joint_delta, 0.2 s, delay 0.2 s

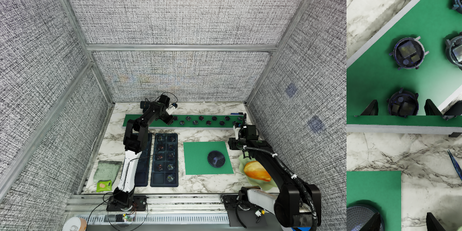R joints 0 67 43 -33 0 1, 297 -304 114, 55 0 -84, 0 -100 0, 52. L joints -19 137 117 -48 10 22, 513 91 59, 30 -29 -91, -69 -72 0, 52. Camera -131 69 885, 64 -1 -77, -1 -100 1

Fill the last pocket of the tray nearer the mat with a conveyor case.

R500500500500500500501 L498505486504494496500
